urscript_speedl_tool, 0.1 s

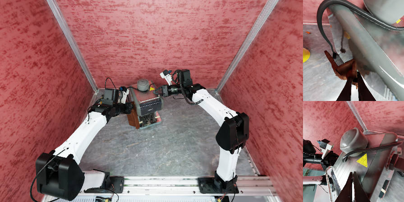R 29 511 493, -91 37 19, 39 60 69, 0. L -121 578 430, 42 69 60, 91 -30 -29, 9. Camera 798, 1 77 64, 100 -1 0

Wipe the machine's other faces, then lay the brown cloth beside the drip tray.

speedl(in_tool([0.000, 0.000, 0.000, 0.00, 0.00, 0.00]), a=5) # right
rq_move(255) # right
speedl(in_tool([-0.024, 0.047, -0.038, 0.00, 0.00, 0.00]), a=5) # left
rq_move(255) # left
